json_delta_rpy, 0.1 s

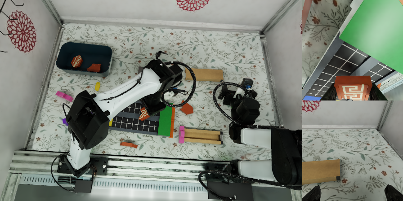R 365 -335 93, 94 -15 -30, -13 -99 7, 92. L 233 43 105, -19 12 -98, -84 -53 9, 45. Camera 25 37 800, 34 0 -94, 5 -100 2

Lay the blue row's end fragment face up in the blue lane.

{"left": {"position": {"x": 1.2, "y": -3.0, "z": -0.6}, "rotation": {"roll": -0.6, "pitch": -0.6, "yaw": -3.9}, "grip": 0.32}}
